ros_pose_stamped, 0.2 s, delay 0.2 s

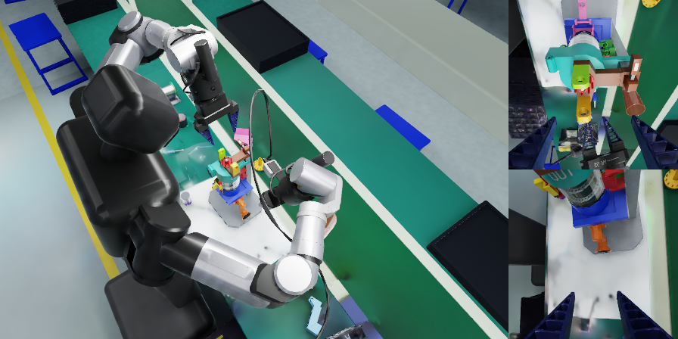R 324 -155 272, -23 48 -85, 97 0 -26, 44. L 297 51 413, 4 -27 -96, 100 7 2, 79. Camera 26 -536 1228, 29 45 -84, 83 -55 0
right_pose: {position: {x: 0.3236, y: -0.1546, z: 0.2718}, orientation: {x: -0.701, y: -0.657, z: -0.084, w: 0.265}}
right_gripper: {position: 0.0441}
left_pose: {position: {x: 0.2974, y: 0.0505, z: 0.4130}, orientation: {x: 0.676, y: 0.725, z: -0.085, w: 0.106}}
left_gripper: {position: 0.0790}

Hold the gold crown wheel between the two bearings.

right_pose: {position: {x: 0.3280, y: -0.1864, z: 0.2335}, orientation: {x: -0.702, y: -0.687, z: -0.045, w: 0.185}}
right_gripper: {position: 0.0432}
left_pose: {position: {x: 0.3311, y: 0.0867, z: 0.3915}, orientation: {x: 0.610, y: 0.776, z: -0.071, w: 0.142}}
left_gripper: {position: 0.0797}
